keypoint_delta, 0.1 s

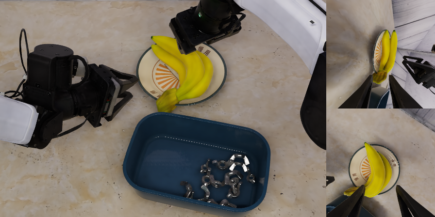R 50 581 587, -18 93 33, 88 0 48, 63. L -86 626 509, 69 45 57, 34 -89 29, 33. Camera 696, -2 81 59, 100 3 0

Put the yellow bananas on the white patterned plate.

R501486499492495508501495511 L500500500502496501499504499
